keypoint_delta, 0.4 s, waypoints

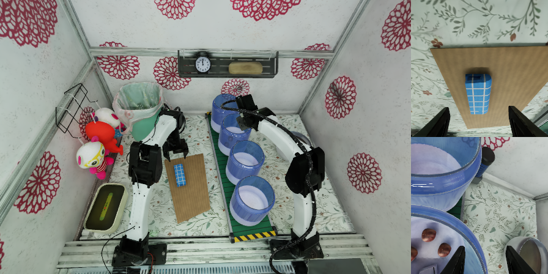R 227 679 651, 20 70 68, 88 -44 19, 45. L -119 804 507, 5 98 -21, 97 -1 23, 69. Camera 888, 2 78 62, 100 -2 0

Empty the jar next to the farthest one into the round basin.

R500503499504500499496504498 L500500500504500501496500499
